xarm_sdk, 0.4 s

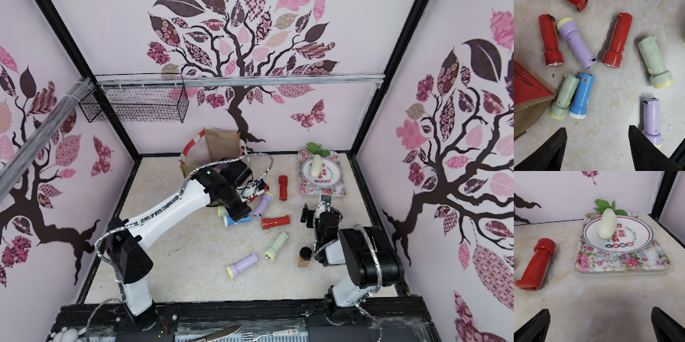R 360 -307 89, 94 -9 -34, -10 -99 -3, 93. L 300 -5 204, 24 -24 -94, -88 -46 -10, 62. Camera -128 -59 913, 64 0 -77, -2 -100 -1
right.set_servo_cartesian([360.0, -306.5, 88.8, -174.4, -70.3, -11.3])
right.set_gripper_position(850)
left.set_servo_cartesian([299.7, -4.8, 204.1, -173.9, -18.9, -64.2])
left.set_gripper_position(561)

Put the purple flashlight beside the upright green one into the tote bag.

right.set_servo_cartesian([360.0, -306.6, 88.8, -174.4, -70.3, -11.3])
left.set_servo_cartesian([197.7, -24.0, 122.3, -180.2, -4.5, -58.6])
left.set_gripper_position(535)
